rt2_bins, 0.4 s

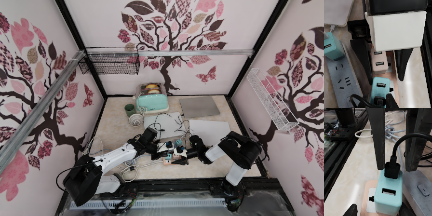R 157 -2 51, -13 93 -35, 99 13 -4, 50. L 172 38 102, 2 -72 -69, -100 -2 -1, 20. Camera -123 63 877, 64 -1 -77, -2 -100 -1

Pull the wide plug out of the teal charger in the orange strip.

0 128 128 128 128 128 129 117 128 128 128 127 128 128 204
